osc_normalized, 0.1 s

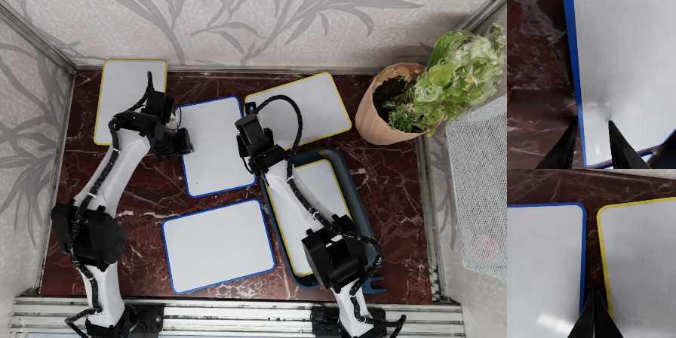R 526 -29 14, 55 16 -82, 22 -98 -4, 0. L 473 175 18, 3 -21 -98, 22 -95 22, 37. Camera 252 -37 828, 20 0 -98, 2 -100 0

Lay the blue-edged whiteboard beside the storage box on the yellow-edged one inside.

[-0.016, 0.025, -0.018, 0.008, 0.028, 0.017, 1.00, -0.005, -0.020, -0.027, -0.008, 0.005, -0.001, 0.19]
